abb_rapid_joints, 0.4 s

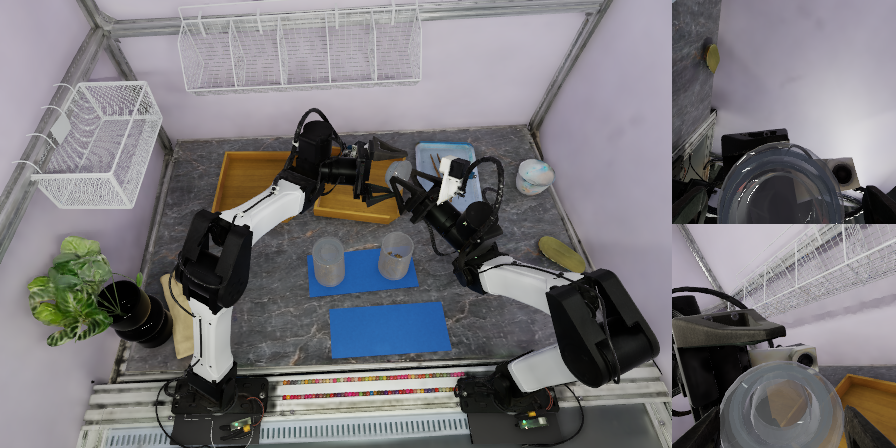R joints 22 85 35 60 -17 29, 383 -93 255, 77 62 14, 61 -65 -44, 71. L joints -29 116 88 17 63 -97, 395 -77 255, -3 -100 -9, 30 -9 95, 90. Camera -126 38 888, 53 2 -85, 0 -100 -2
T_ROB_R: MoveAbsJ [22.4,85.3,34.8,59.7,-16.9,29.2], vmax, fine, tool0;
T_ROB_R: g_MoveTo 71.3;
T_ROB_L: MoveAbsJ [-28.7,115.6,87.9,16.6,62.8,-97.1], vmax, fine, tool0;
T_ROB_L: g_MoveTo 89.6;

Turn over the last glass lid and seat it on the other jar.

T_ROB_R: MoveAbsJ [21.3,82.1,32.7,58.8,-17.9,29.2], vmax, fine, tool0;
T_ROB_R: g_MoveTo 62.3;
T_ROB_L: MoveAbsJ [-26.4,115.6,87.8,15.3,65.1,-96.3], vmax, fine, tool0;
T_ROB_L: g_MoveTo 90.9;
